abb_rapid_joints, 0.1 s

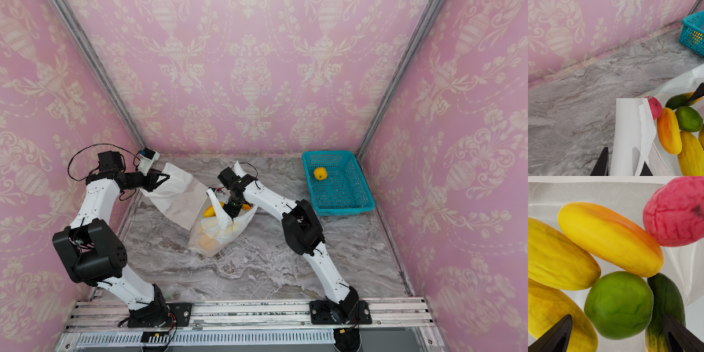R joints 45 135 119 -53 -7 -27, 372 93 70, 17 34 -92, 95 -31 6, 82. L joints 21 99 86 -42 48 40, 435 335 220, 62 -56 -55, -61 -78 12, 18. Camera -110 -45 880, 63 -1 -77, -1 -100 0
T_ROB_R: MoveAbsJ [44.9,134.6,119.3,-52.9,-6.8,-27.2], vmax, fine, tool0;
T_ROB_R: g_MoveTo 82.4;
T_ROB_L: MoveAbsJ [20.6,99.1,85.6,-42.2,48.3,39.5], vmax, fine, tool0;
T_ROB_L: g_MoveTo 18.3;

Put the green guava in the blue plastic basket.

T_ROB_R: MoveAbsJ [45.3,138.9,120.1,-50.9,-6.1,-26.4], vmax, fine, tool0;
T_ROB_R: g_MoveTo 82.5;
T_ROB_L: g_MoveTo 13.9;
